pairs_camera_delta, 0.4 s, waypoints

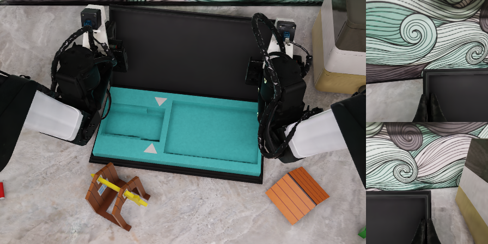R 184 -157 785, 13 -80 59, 99 11 -7, 3. L -152 -197 810, 14 -85 50, 99 12 -7, 4. Camera 731, -1 -50 -87

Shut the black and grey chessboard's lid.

R: position x=-5 y=-8 z=-5 rotation rx=+2.6 ry=+0.0 rz=-1.2 grip=-3 | L: position x=-3 y=-1 z=-9 rotation rx=+3.1 ry=+0.1 rz=-0.6 grip=+9
